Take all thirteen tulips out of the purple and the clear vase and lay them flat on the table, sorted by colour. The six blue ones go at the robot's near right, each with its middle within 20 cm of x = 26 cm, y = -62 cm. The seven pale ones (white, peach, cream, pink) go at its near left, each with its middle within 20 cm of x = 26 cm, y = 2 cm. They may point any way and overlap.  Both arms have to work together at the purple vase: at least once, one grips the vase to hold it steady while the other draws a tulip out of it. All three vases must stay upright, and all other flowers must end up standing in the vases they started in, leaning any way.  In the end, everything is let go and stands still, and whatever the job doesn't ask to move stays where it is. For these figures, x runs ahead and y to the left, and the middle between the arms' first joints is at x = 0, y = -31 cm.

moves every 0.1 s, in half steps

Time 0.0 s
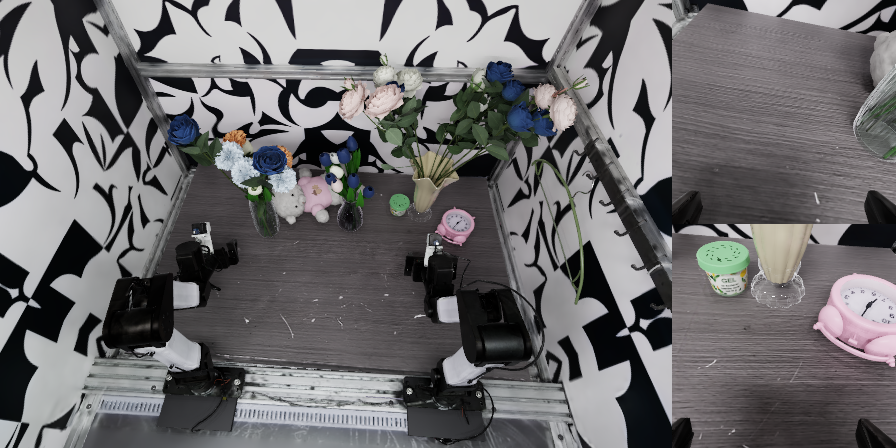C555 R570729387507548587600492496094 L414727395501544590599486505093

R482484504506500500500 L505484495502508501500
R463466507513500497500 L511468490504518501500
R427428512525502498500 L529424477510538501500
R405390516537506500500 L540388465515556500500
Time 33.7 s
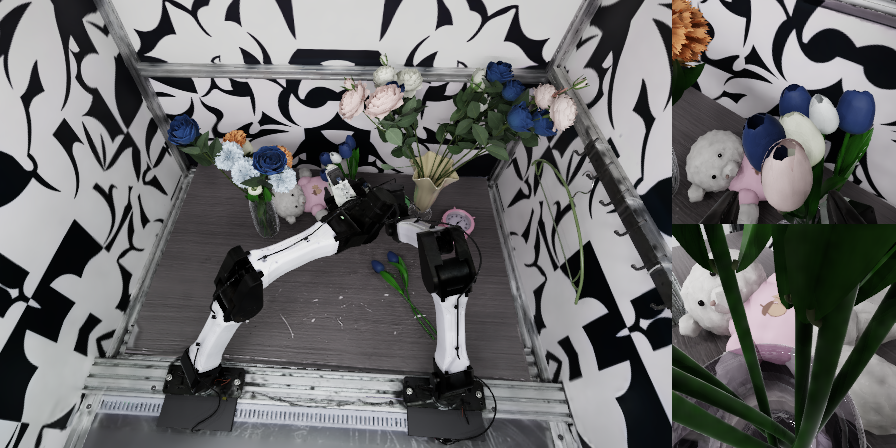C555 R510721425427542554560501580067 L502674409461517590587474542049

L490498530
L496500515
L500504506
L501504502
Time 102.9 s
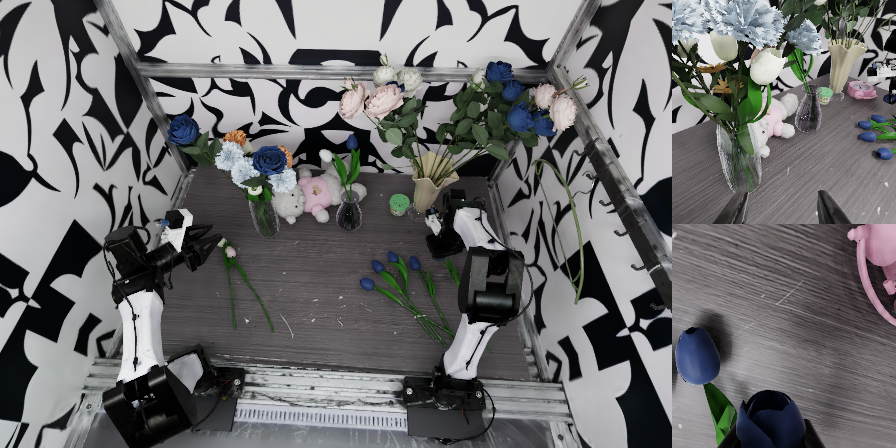C555 R578729385501600508595496530026 L431675370568516571573496431038

R498588485489500510490
R493564494496500507490
R494544498498500506490
R494526498498500506514
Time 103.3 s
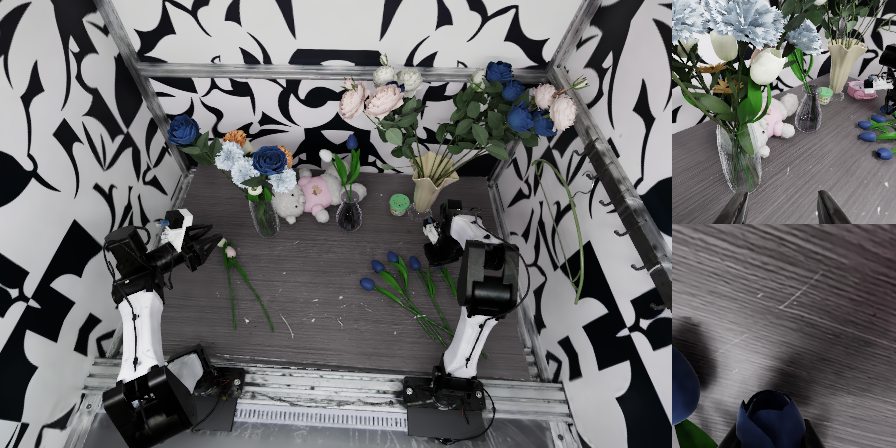C555 R578740383499600505595499530026 L431675370568516571573496431038

R495516495497500505512
R494512490495500505509
R495512486492500506500
R494512482492500506500
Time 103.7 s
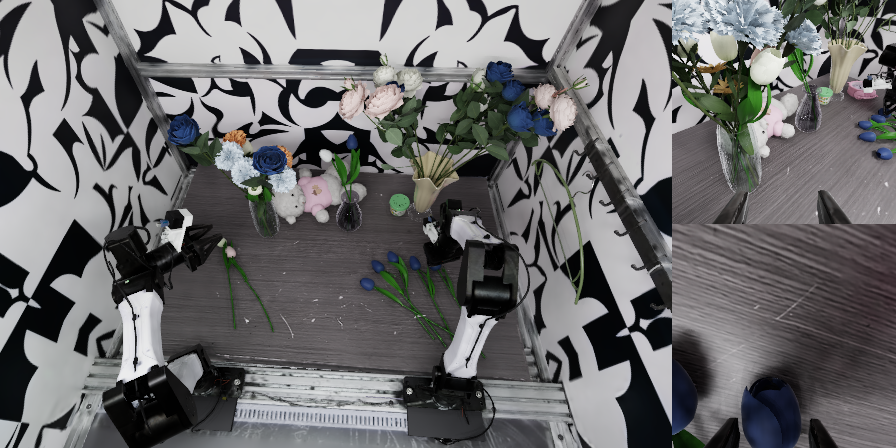C555 R578740385499600508595499530038 L431675370568516571573496431038

R494514482490500506500
R494512484493500504500
R497508487493500504500
R499502489
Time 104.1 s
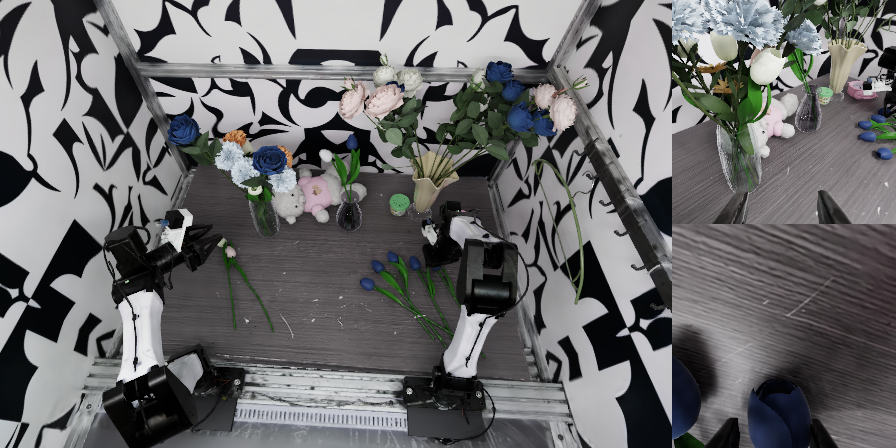C555 R577742383497600505595501531038 L431675370568516571573496431038

R500500492
R501498496
hold
hold
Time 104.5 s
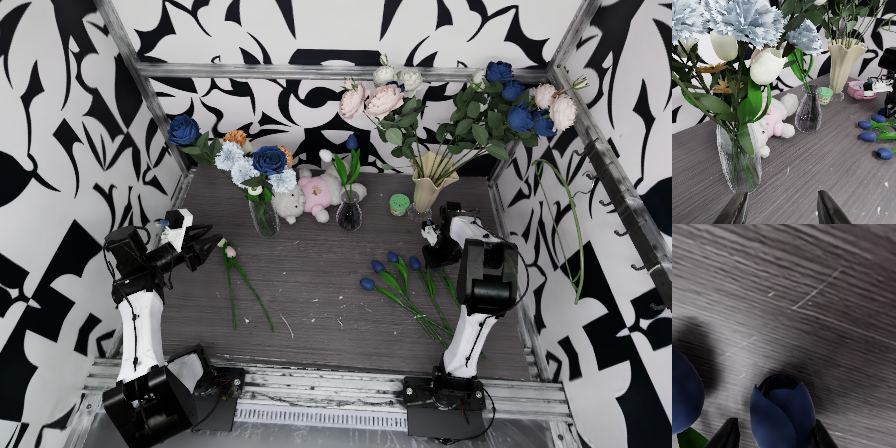C555 R577742382496600503595503531038 L431675370568516571573496431038

hold
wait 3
R501482502 L522508510500502506500
R501464502 L542516519499502510500
R497430505510500503500 L584534541501502521500
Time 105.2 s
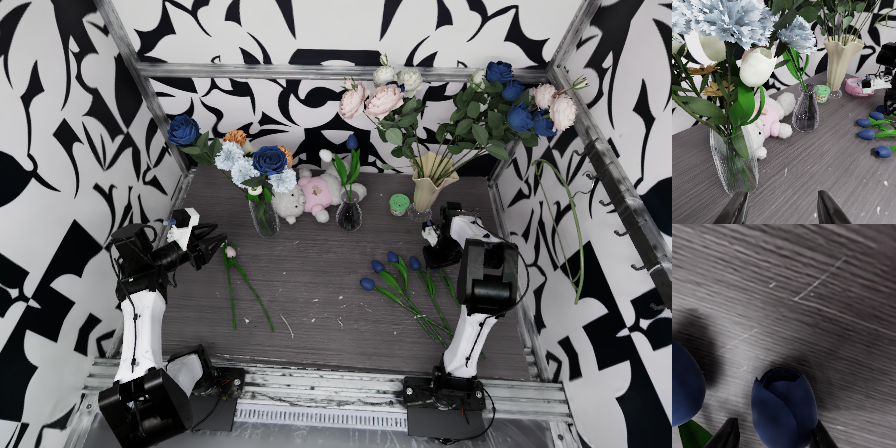C555 R577741382496600501595503530038 L436676371570518569570498429038

R491398510519500507500 L611550558501498529500
R475374518541498519500 L623558574502486533500
R462364527558498530500 L618558585505472535500
R452372533568496539500 L614548594511456530506
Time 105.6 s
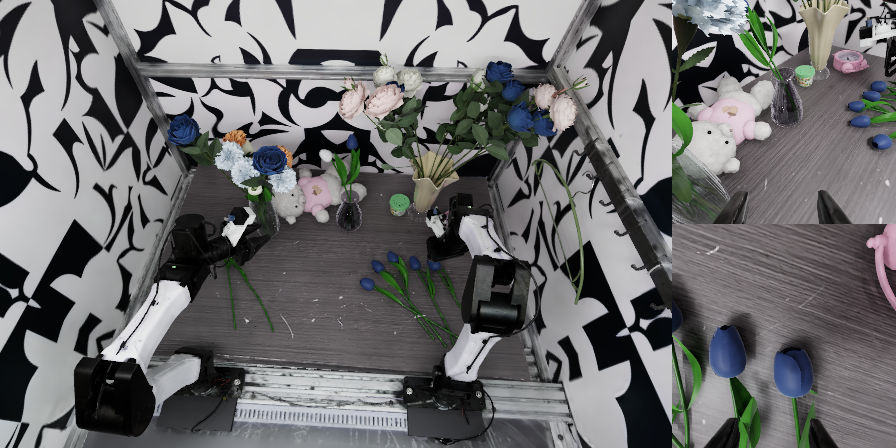C555 R574724383487597519595507531038 L462687377571532563565508424039

R445386537571494544500 L610536599517444523506
R440390546573490546500 L605508610519428507509
R438382554577488547500 L598474621525416492506
R438368556581484546500 L580438627529408470500
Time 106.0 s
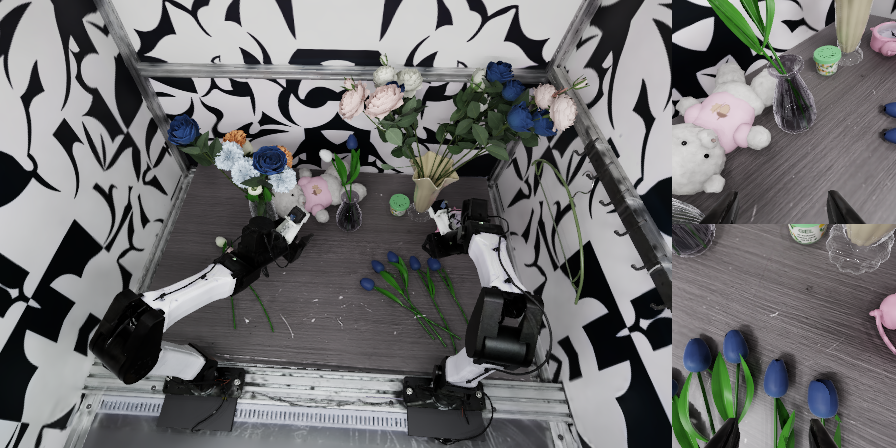C555 R568712384469585543592515536038 L483697386554540574575517436049

R438356554583480547500 L564422625531404454500
R438346548586474543500 L537414617530406442500
R438340539587468539500 L525412610531412436500
R441338528587462531500 L508410601532420432500
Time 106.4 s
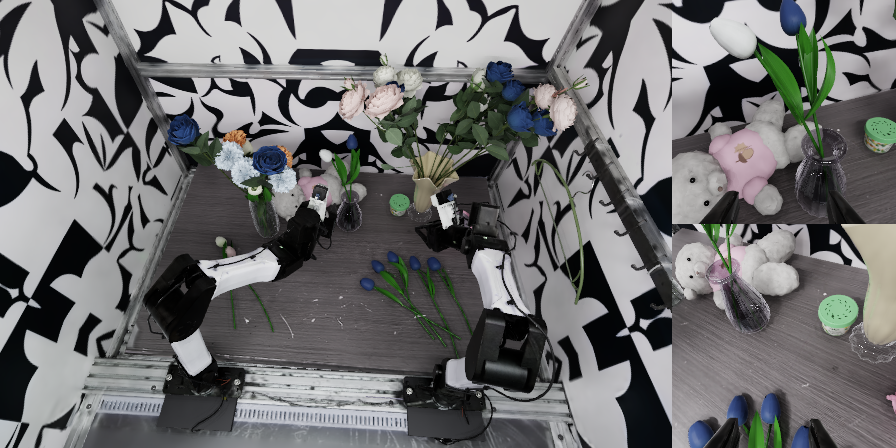C555 R559693390447554565583519552038 L497689407522520595597505476049

R441336520587458525500 L498410595533426428500
R451356512576462516500 L491426572529440437500
R460376502565468511500 L490442553522452448500
R474410497546478506500 L489466526513468466500
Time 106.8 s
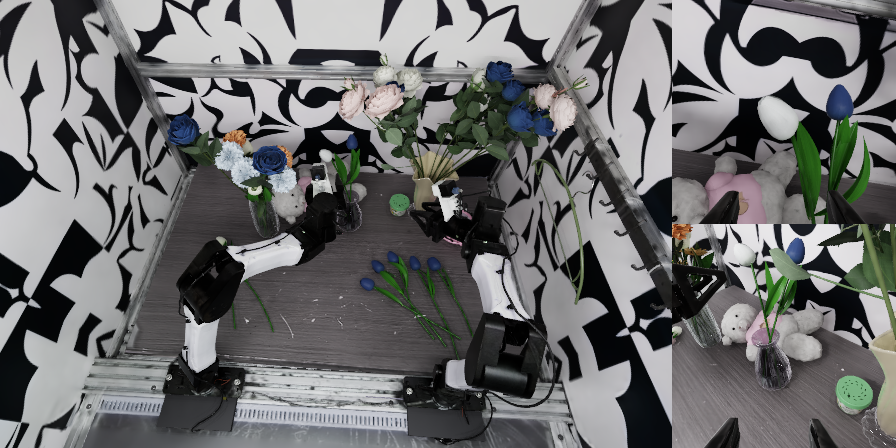C555 R554678392432528568572507569038 L497678420498504600598479503049

R483436493532486504500 L493484511508480479500
R489454493522494502500 L496498501504490491500
R493464494516496502500 L502504499503494495500
R495468495514498502500 L506506500
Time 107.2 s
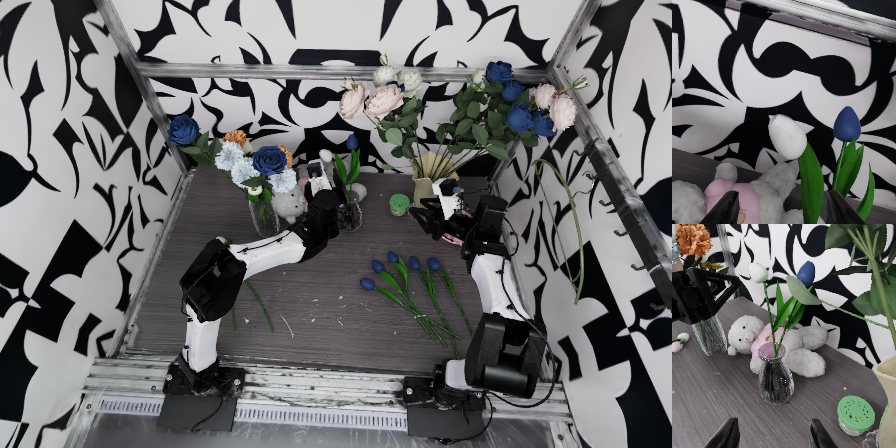C555 R553675392429523567569504572038 L495675420493502600596474507049

R495468495514498502500 L506508500
R497472495512500501500 L508508500
R499482498508500500500 L506504500
R500492500 L504496499
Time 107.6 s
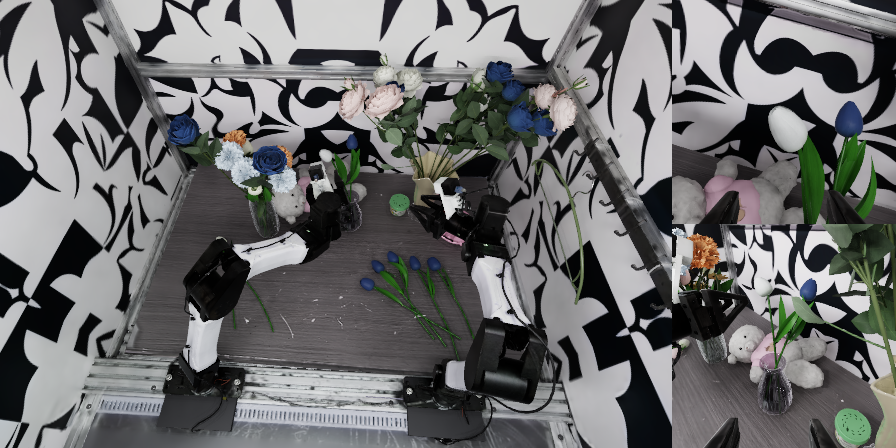C555 R552671391429518568569500573038 L496677420492501600596473508049

L502492501
R499504502 L500494500
R501506502
R501506502
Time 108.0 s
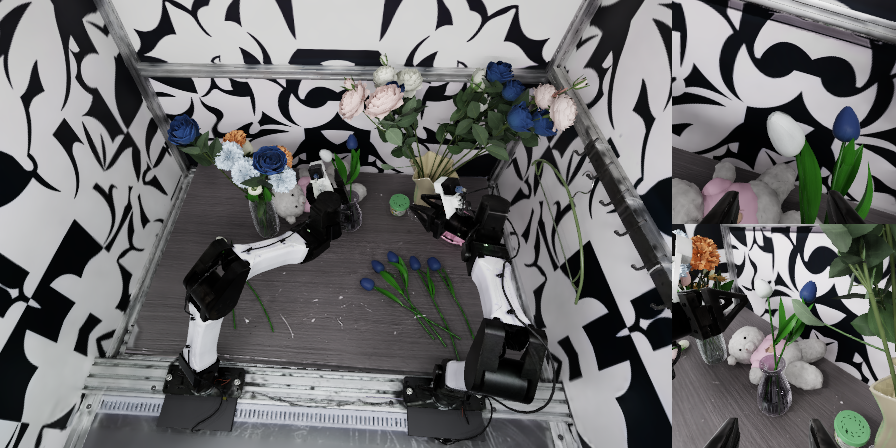C555 R552670391429518568569499573038 L496676420492501600596472508049

R499506502
R499504502
R499504502
R501504502
R499504502
R499504502
R501504502 L499502510
R502504501 L499504520
R502504501 L499504543
R500504500 L498504564
L495508573
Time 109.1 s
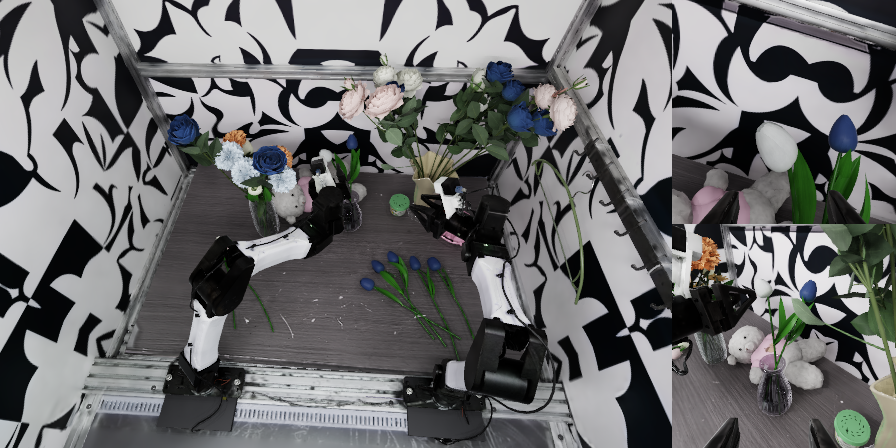C555 R552670391429518568569500573038 L497675426491499600595471508049

L491512574495500505500
L495514567495502505500
L498514562495504505500
L500516548495504505500
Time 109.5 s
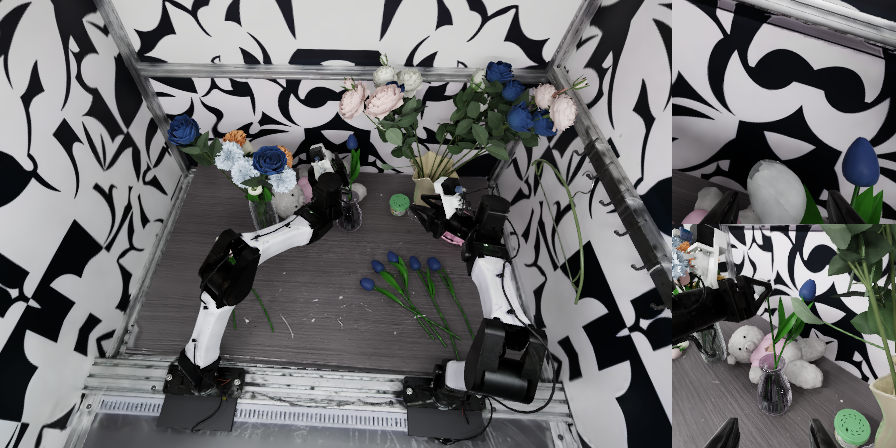C555 R552671391429518568569500572038 L496675436491499600595471509049

L499516537495504505500
L498516524495502505495
L498512516495502503495
L497512512495502503494
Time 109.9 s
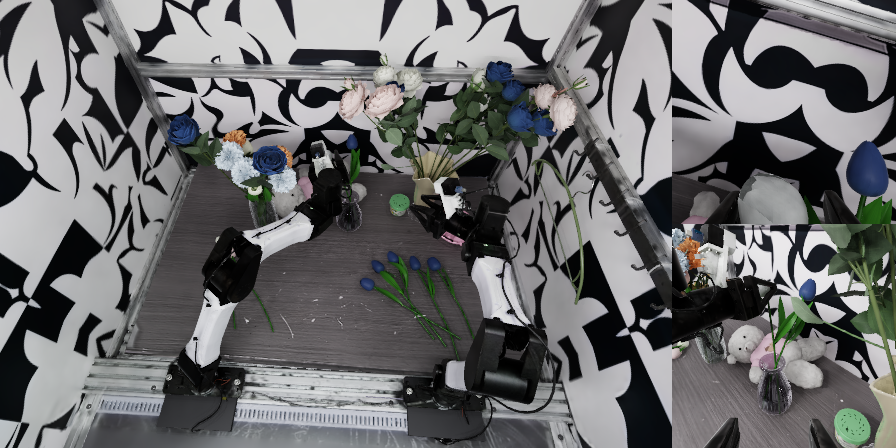C555 R552671391429518568569500572038 L497676438491500600595471508044

L496510509495502503494
L496510509497500503494
L496508509498500501494
L496506509498500501494
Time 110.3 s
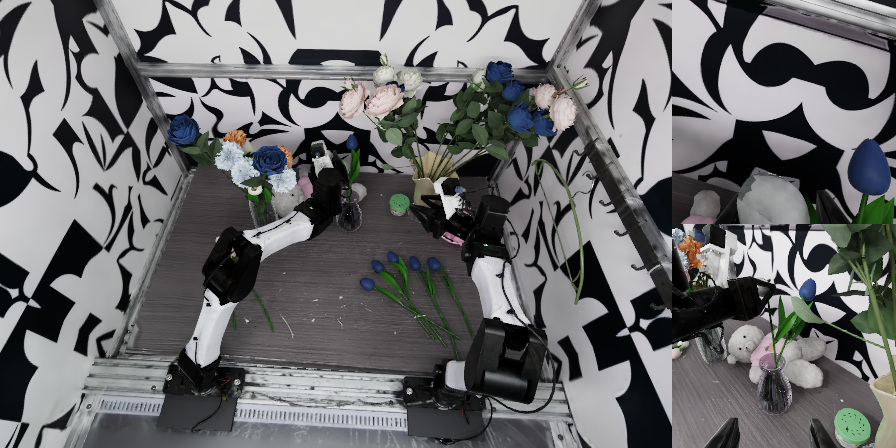C555 R552671391429518568569500572038 L497676439492501600596472508036

L496506507498500501494
L499506504499500502494
L502504501500500500494
L502502499500500500494
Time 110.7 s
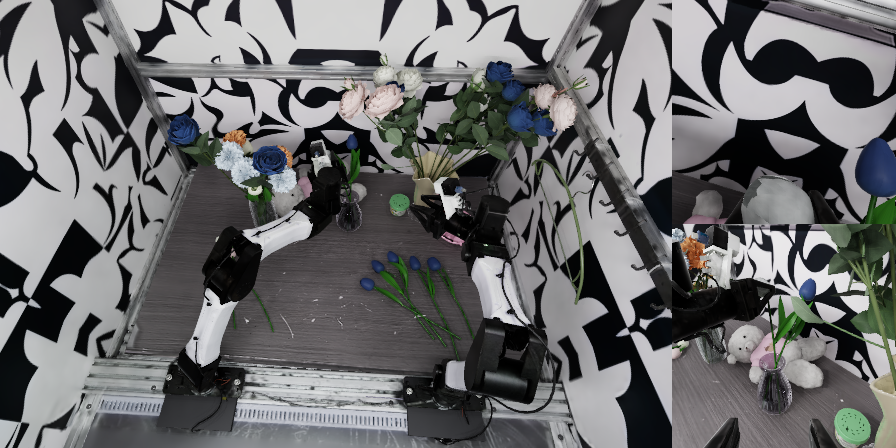C555 R552671391429518568569500572038 L496677440492502600596473509026

L501498498500500500494
L501496498500500500494
L501496498500500500494
L501496498501500498495
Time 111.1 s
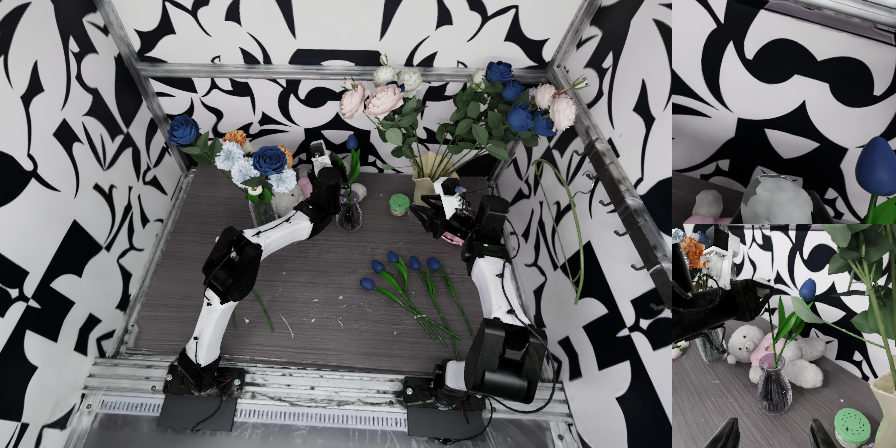C555 R552671391429518568569500572038 L496678440492502600596473509023

L500496500501500498495
L496482501502500501507
L494466500
L489426495506498502500
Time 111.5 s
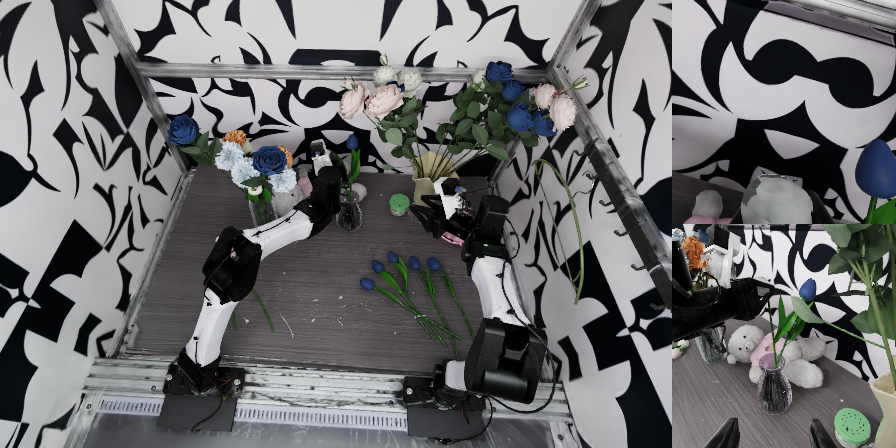C555 R552671391429518568569500572038 L496677440492502600596473509023

L482390491508498500500
L477362477514496502500
L472342466520494503500
L470330449526492505500
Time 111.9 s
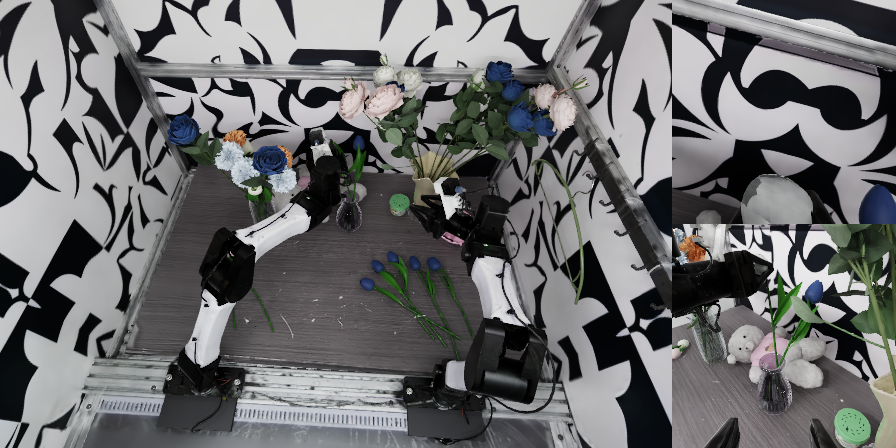C555 R552671391429518568569500572038 L495664439491498600596474508023

L473326439530490506500
L476334425533488509500
L484338413535488507500
L476350394537488508500
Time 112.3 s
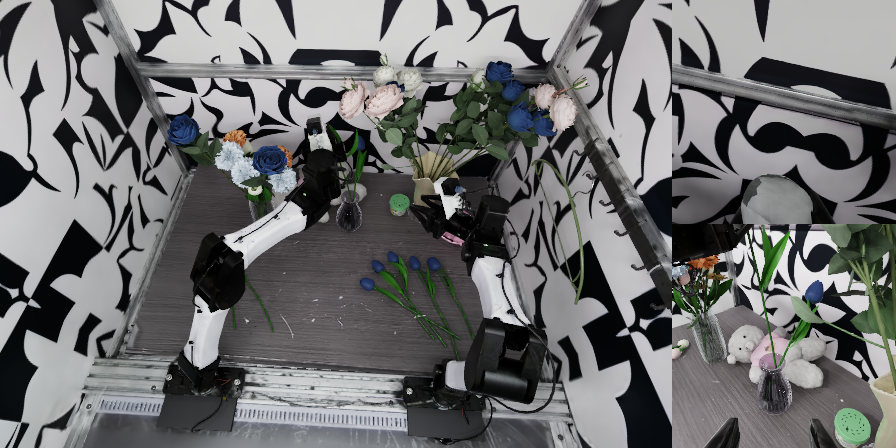C555 R552671391429518568569500572038 L494644431488485598597478509023

L463362383538488506500
L455390395532488504500
L456408416529488501500
L465436445519492499500
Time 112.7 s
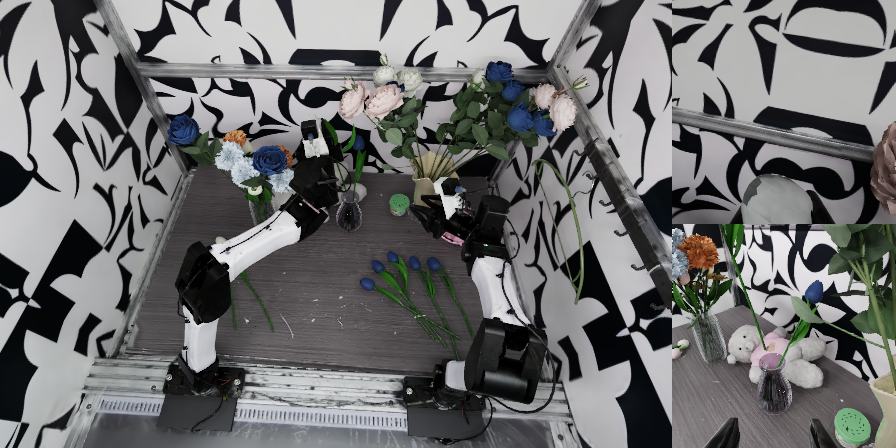C555 R552671391429518568569500572038 L491630419485471594597479509023

L476462465512494501500
L484476475506496502500
L487480478
L489480480
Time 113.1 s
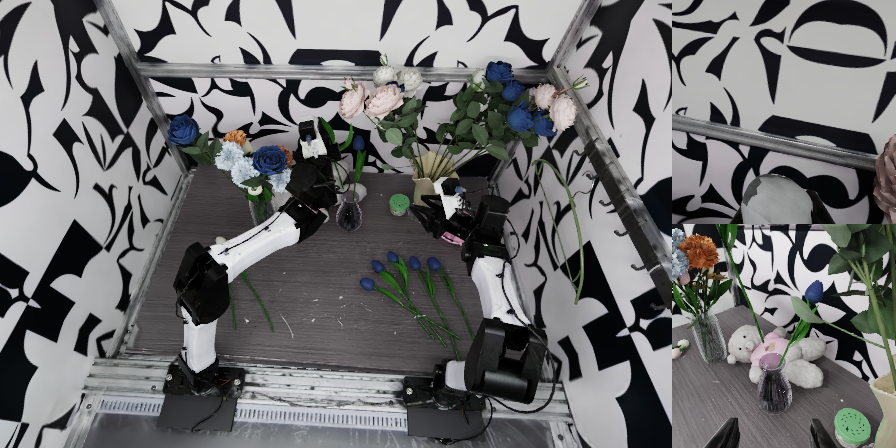C555 R552671391429518568569500572038 L489629417483468593597480510023

L491480481
L491480481
L491484485
L494490492
